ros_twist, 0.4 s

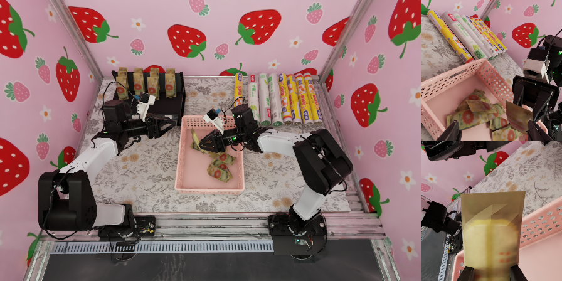R 261 37 150, -8 95 -30, 76 -13 -63, 32. L 320 151 210, 38 -89 -25, -67 -45 58, 63. Camera -167 -3 889, 51 1 -86, -1 -100 -1

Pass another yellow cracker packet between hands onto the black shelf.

right_twist: {linear: {x: 0.004, y: 0.019, z: 0.041}, angular: {x: 0.34, y: 0.04, z: 0.08}}
right_gripper: {position: 0.030}
left_twist: {linear: {x: -0.055, y: -0.026, z: 0.008}, angular: {x: -0.21, y: 0.02, z: -0.21}}
left_gripper: {position: 0.064}
